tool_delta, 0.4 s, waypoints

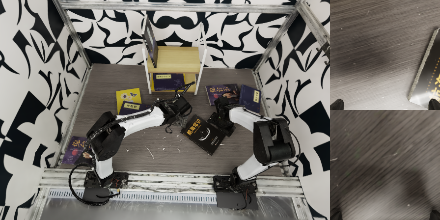R 318 890 409, 13 98 15, 76 0 -65, 89. L 61 813 422, 17 89 42, 95 -4 -29, 90. Camera 904, 1 86 50, 100 -2 0

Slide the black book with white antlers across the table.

R442524491493495520501 L500500500500500500501
